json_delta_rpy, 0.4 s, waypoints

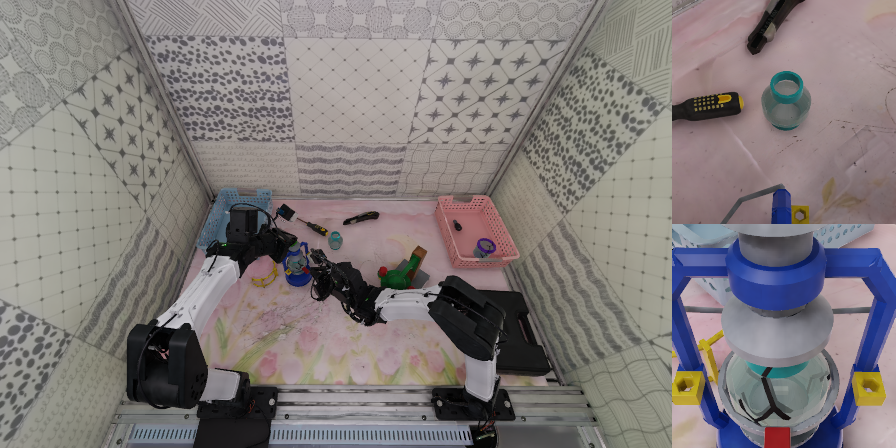R 329 125 114, 64 67 -38, 73 -69 0, 7. L 380 183 209, 59 -57 -57, -69 -72 0, 6. Camera -112 59 886, 63 0 -77, 1 -100 1

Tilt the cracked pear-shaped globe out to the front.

{"right": {"position": {"x": 0.1, "y": -0.2, "z": 0.2}, "rotation": {"roll": 0.0, "pitch": 0.0, "yaw": -0.1}, "grip": 0.06}, "left": {"position": {"x": -1.5, "y": 0.3, "z": 4.1}, "rotation": {"roll": 0.1, "pitch": -0.1, "yaw": 0.1}, "grip": 0.00}}
